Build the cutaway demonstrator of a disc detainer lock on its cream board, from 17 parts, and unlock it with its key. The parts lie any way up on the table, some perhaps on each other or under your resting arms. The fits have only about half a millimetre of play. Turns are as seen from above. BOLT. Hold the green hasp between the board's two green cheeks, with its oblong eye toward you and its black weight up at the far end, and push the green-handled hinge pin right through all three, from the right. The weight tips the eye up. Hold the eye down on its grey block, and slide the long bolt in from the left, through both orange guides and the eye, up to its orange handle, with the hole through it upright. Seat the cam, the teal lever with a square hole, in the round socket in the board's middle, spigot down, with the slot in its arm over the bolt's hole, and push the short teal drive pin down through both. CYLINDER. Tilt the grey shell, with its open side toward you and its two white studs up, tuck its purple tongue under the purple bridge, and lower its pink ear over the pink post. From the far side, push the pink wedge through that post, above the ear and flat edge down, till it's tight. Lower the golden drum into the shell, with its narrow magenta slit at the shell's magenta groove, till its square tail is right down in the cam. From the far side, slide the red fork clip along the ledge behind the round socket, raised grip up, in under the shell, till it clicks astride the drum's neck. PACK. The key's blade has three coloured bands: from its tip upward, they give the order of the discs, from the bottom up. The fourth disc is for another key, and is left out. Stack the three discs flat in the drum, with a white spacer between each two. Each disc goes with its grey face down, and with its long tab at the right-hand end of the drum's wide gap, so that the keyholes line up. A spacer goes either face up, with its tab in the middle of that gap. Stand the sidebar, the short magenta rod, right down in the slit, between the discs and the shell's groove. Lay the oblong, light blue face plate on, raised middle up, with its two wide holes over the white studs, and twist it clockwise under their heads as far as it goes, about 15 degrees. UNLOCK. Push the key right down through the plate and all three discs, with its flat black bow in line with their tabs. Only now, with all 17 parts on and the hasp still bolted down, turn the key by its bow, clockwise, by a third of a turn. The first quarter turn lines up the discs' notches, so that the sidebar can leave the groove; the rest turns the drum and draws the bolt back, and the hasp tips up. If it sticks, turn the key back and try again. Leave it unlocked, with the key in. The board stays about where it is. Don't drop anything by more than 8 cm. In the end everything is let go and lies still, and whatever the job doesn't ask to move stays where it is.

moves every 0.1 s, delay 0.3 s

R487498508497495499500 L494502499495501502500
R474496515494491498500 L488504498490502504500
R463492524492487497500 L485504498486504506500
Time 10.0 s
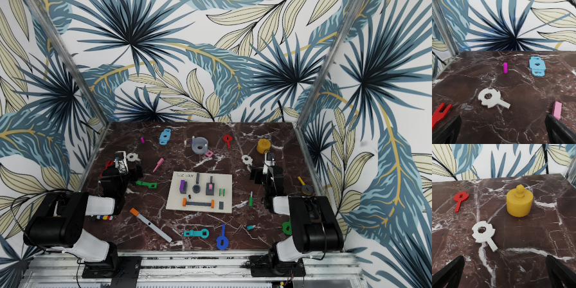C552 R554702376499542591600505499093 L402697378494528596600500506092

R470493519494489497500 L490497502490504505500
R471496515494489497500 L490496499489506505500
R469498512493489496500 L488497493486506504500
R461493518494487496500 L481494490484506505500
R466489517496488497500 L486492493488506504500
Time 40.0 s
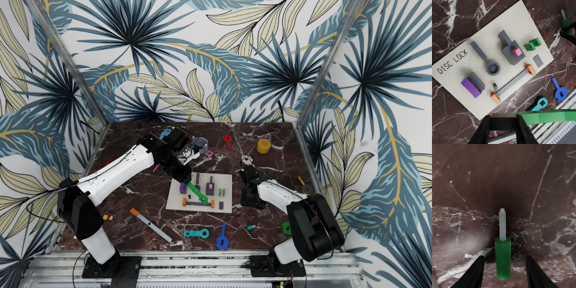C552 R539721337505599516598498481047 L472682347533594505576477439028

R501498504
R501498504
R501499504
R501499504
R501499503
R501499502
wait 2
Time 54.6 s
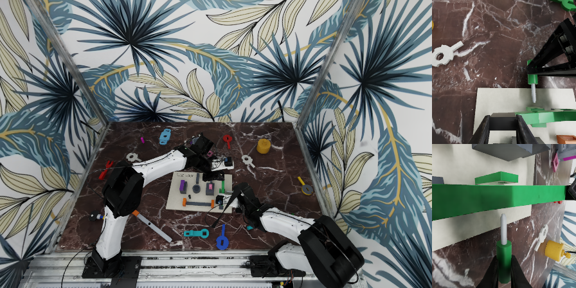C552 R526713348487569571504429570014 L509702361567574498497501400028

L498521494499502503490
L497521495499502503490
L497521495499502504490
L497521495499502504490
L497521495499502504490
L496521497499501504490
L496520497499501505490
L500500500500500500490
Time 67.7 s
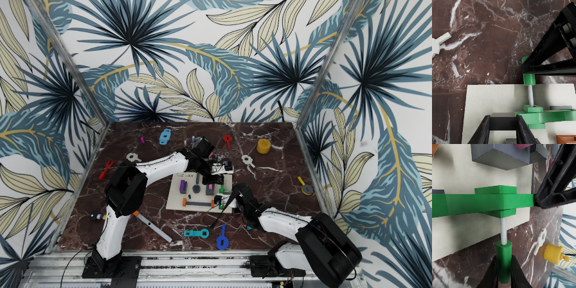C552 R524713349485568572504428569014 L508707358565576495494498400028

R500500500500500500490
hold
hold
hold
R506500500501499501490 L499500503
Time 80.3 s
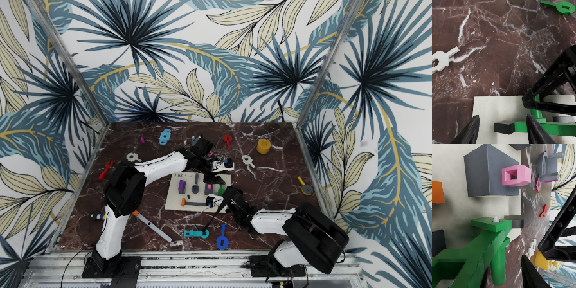C552 R515712350482558579506420560038 L511703360571571495493500400052

R506498486498500498500 L486509498497498507500
R508492476497500498500 L490507498498498505500
R506477472499500499500 L482494497498500504500
R505467473500500501500 L475481496499501503500
R505480482 L465477498503502505500
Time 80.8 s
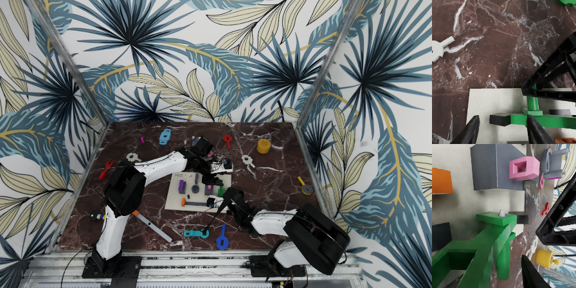C552 R516712347483560578504421561038 L508706359566575495495497400052

R505492491497502498500 L459479499507503507500
R503500498496502497500 L461490497507504509500
L458505493507505513500
R497494502 L456514492507506515500
R495491503501501503500 L452518490508507517500
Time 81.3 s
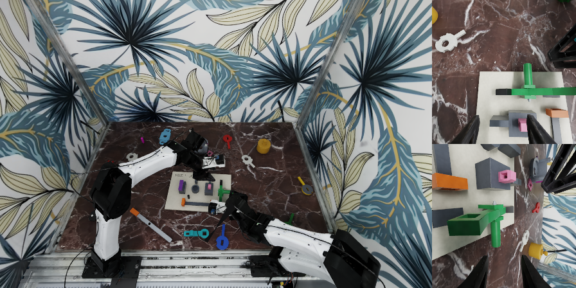C552 R518704340482559579503420560038 L497696360563578499497502400052

R495492503501501503500 L465514494506506512500
R497496502 L466512493506506512500
R499498501 L464512491506506512500
L457514487506507514500
L453512487506507515500
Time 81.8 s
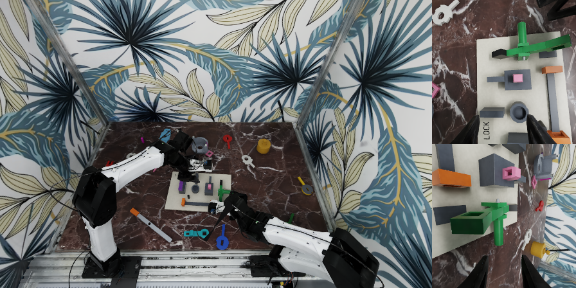C552 R518704340483560578504421561038 L481696358550586505491511401052

L453511487506508515500
L454513485505508516500
L454515482503509516500
L455515481502509516500
L455515481501509516500
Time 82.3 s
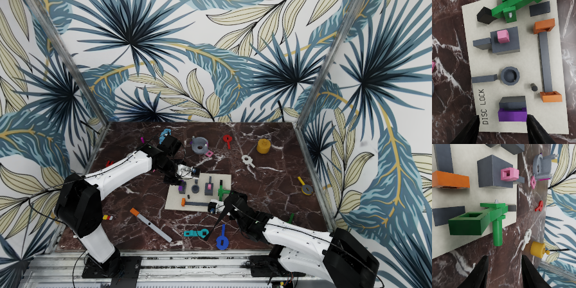C552 R518703340483560578504421561038 L465697354536592511483518403052

L455514479501510517495
L455514477500510517495
L456514476499510517500
L456515475498510517500
L456515474498511517500
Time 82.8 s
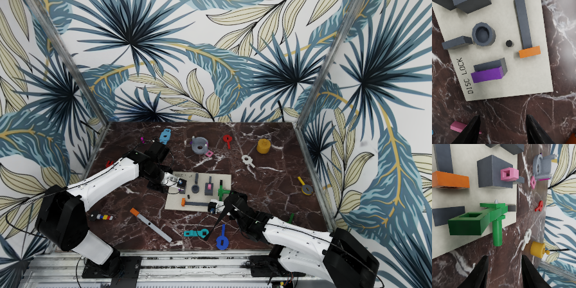C552 R518703340483560578504421561038 L448699348520597514472519406049

L456515473497511517500
L457514472496511517500
L460514473495511516500
L464514474494510515500
L470513477494509513500
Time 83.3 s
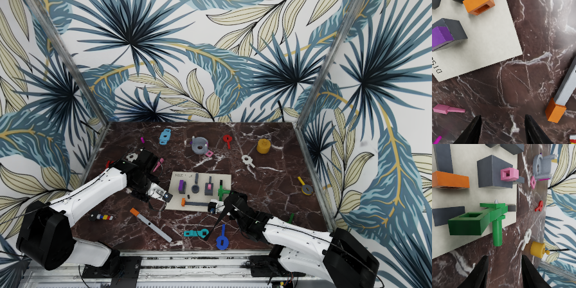C552 R518703340483560578504421561038 L432701340504599515460516410047

L476512479494507511500
L480511481494506509500
L483511482494505507500
L485511484494504506500
L487511485494503505500
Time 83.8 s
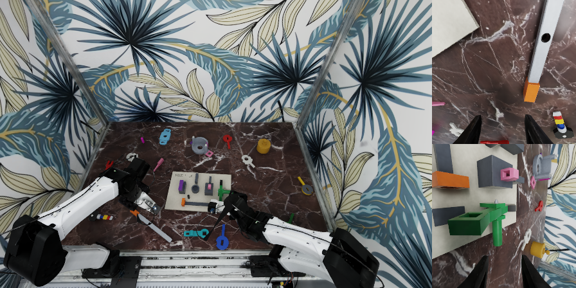C552 R518703340483560578504421561038 L420703332490598515450508414047

L489511486494503505500
L490511486494503505500
L490510485494503504500
L490509486494502504500
L492509488494502503500
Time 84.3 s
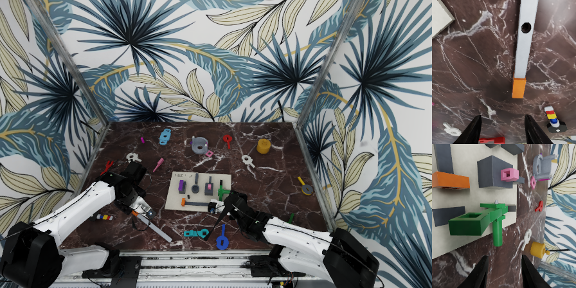C552 R518703340483560578504421561038 L416704329487598514448506415047

L495509490494502503500
L496509491494502503500
L497509491494502502500
L497509491494501502500
L497508492495501502500
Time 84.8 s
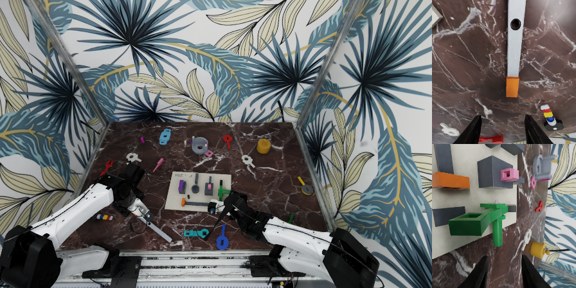C552 R518703340483560578504421561038 L415705328486598514447505416047

L498506494496501502500
L499503497
hold
hold
hold
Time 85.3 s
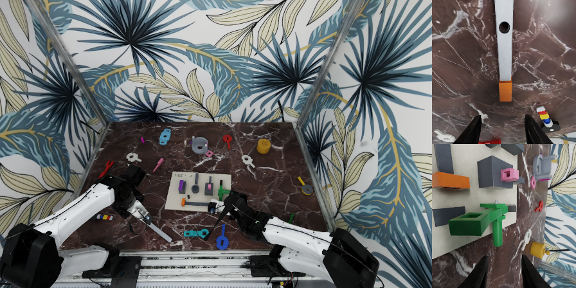C552 R518703340483560578504421561038 L414707326484598510446500416047

hold
L501502501
L501504502499499500500
L499516504500499499500
L499524506
L499527507503500499500
L500523511504500498500
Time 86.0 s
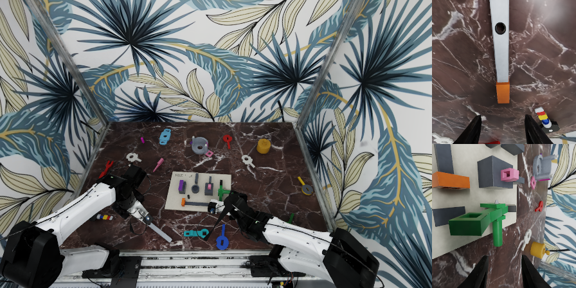C552 R518703340483560578504421561038 L414708326483598508445498416047

L501518513506500498505
L501514513505500498505
L502510511505500498500
L501508509503500498500
L500508506
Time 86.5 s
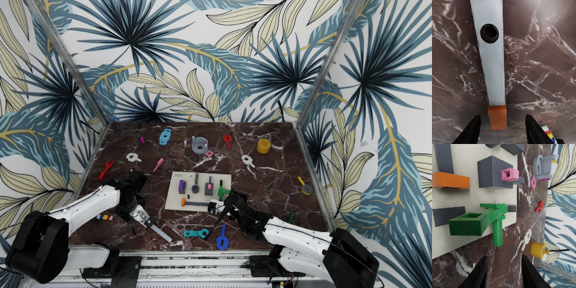C552 R518703340483560578504421561038 L412717325483598506446496416050

L499509504
L499508502501500499500
L500503503
L501498504503499499500
L501498504503499499500
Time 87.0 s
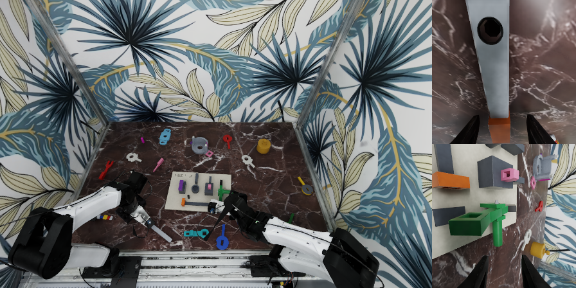C552 R518703340483560578504421561038 L412721326483598507445497416052

L501498504
L501498504
L502498504
L502498504
L502498504
L501499503
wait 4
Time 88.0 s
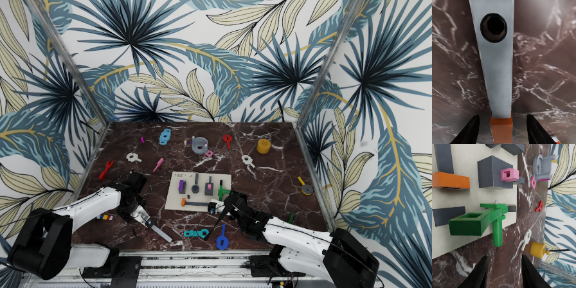C552 R518703340483560578504421561038 L412721327484598509445499416052

R498500498495496495500 L500500500499500500460
R496501497490491490500 L501500500499500499460
R493495496486487486500 L501500500499500499475
R494495494482484482500 L501500499499500499491
R496495490479482481500 L501500499499500499491
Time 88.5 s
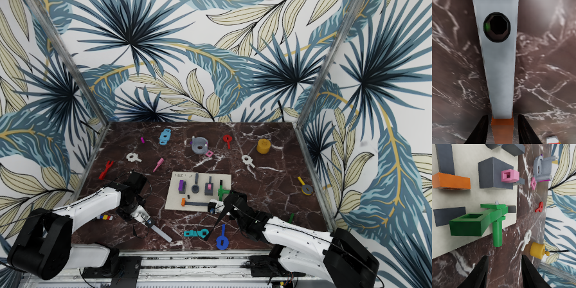C552 R517702340482561577502422562038 L412721327484598510446499416025

R497495487477480480500 L501500500499500499491
R499500484477480482500 L500485498
R500504481477480483500 L500470496498500500490
R503509480479483485500 L500463496
R502511481480483487495 L501457500500499499490
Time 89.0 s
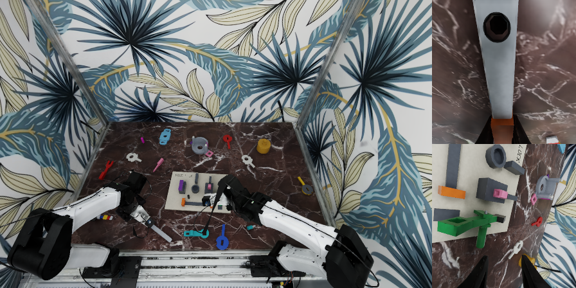C552 R511691343479574564480433571038 L412721327484598509446499416018

R501512482481484489495 L500458498500498499490
R500512484481484491500 L500457500500497499490
R498515484479482492491 L498470505499489499490
R497518484477480493491 L496484510497481499490
R496525482475479494486 L494499516497476498490
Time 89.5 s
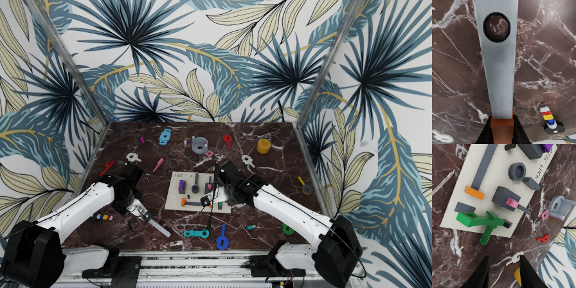C552 R509689341478587545458450576034 L412706329485598512447502415018

R497530479474479495490 L495507522499475497490
R498531479476481497479 L494509524502475497490
R499528481478484498484 L495509527504475497490
R501519483483489499500 L494510528504476497490
R502512484488493499500 L493512529503478497490
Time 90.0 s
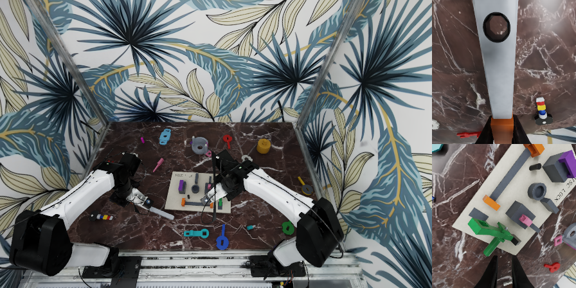C552 R506694341476595520440470574010 L410703334483598505468499405018

R503507485491496499500 L498516518502485498490
R504506486492497499500 L504517507501493499490
R505506487492498498500 L507514501
R505506488492499498500 L505514498
R505506490494499498500 L504514499500501500490
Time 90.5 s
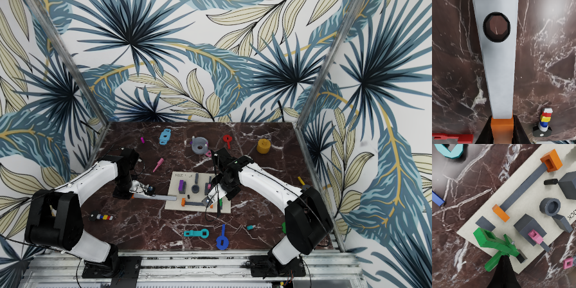C552 R504698340475596508433477570000 L406709341484599500494499400018

R503505493495500499500 L504515500
R502503495 L505515501
R502503497 L506514501
R501502499 L506512502
L506512502
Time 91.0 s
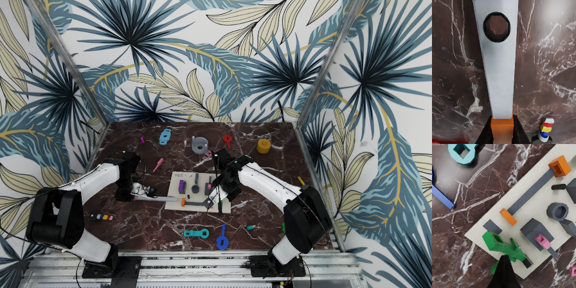C552 R505699337475597502432481571000 L406713340484599500496499400018

L506512501
L505511501
L504508500
L504505501
L504504500
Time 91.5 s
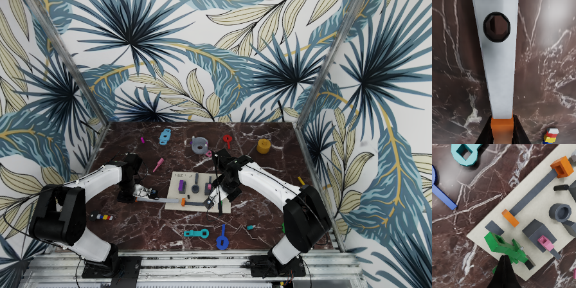C552 R505699336475597501432482571000 L407717340484599500495499400018

L503504500
L503504499
L502503499
L502502499
hold
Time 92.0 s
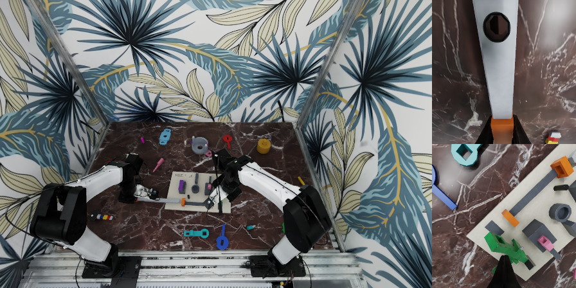C552 R505699336475597501432482571000 L408718341484599501495500400018

hold
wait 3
R501504499 L504500499
R502508497500500499500 L509500499500500499490
R501515499 L508500499
R498518504502500500500 L505500499
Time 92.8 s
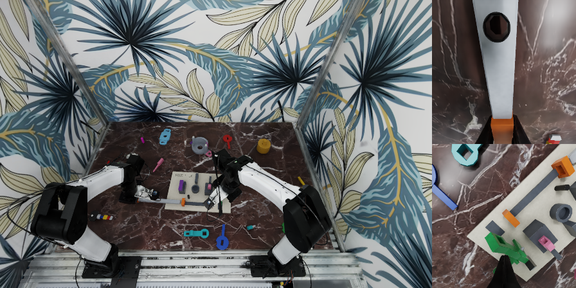C552 R506700336475597500432482571000 L408719340484599500495500400018

R498522506
R500524506503500499500
R502523504
R502521504502500498500
R502515504
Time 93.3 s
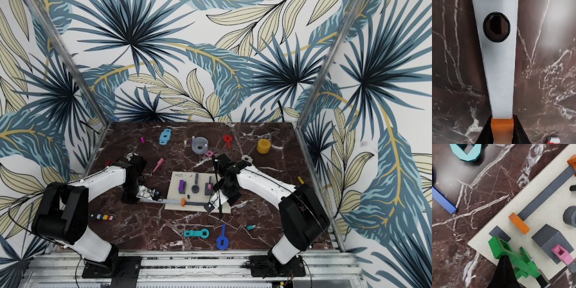C552 R506707335477597499432484571000 L410719340484599501495500400018

R503511504502500498500
R505510502501500497500
R507512500500500496500
R508515498499500495500
R509515498499500495500
